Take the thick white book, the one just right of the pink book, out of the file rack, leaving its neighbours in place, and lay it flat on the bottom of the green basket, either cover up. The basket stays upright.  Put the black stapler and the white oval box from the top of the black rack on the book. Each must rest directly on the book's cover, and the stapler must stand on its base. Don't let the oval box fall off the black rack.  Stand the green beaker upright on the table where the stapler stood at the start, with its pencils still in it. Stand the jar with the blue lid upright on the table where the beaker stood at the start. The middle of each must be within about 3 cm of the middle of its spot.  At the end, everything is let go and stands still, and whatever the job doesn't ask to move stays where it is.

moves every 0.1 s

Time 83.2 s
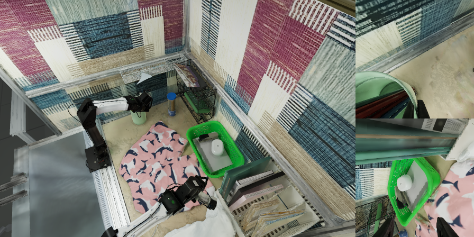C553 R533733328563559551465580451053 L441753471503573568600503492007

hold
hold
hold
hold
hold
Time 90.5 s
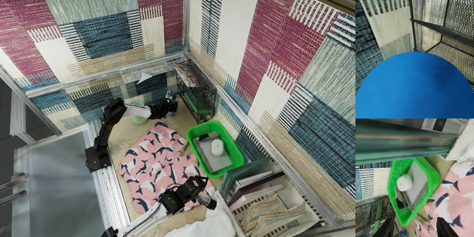C553 R533733328563559551465580451053 L490753484533533589594502465075

L503497501
hold
hold
hold
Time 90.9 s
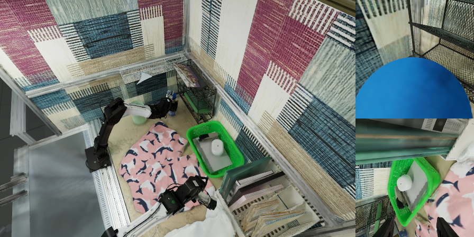C553 R533733328563559551465580451053 L490752485533533588593501464073

L500501500500500500492
L499500500500500500492
hold
hold
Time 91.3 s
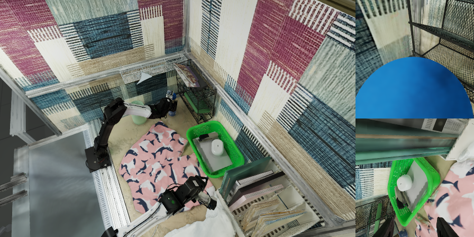C553 R533733328563559551465580451053 L490752485533533588593501464066

hold
hold
L499500500500500500480
L500500500500500500480
L500501499500500500485
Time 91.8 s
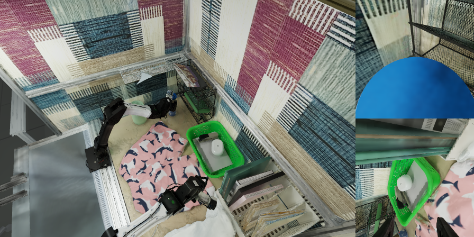C553 R533733328563559551465580451053 L490752485533533588593501464061

L500501499500500500485
L500501499500500500485
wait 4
L499483499
L498466499
L485460495500495500490
L471456491500491500490
L458457488502486498490
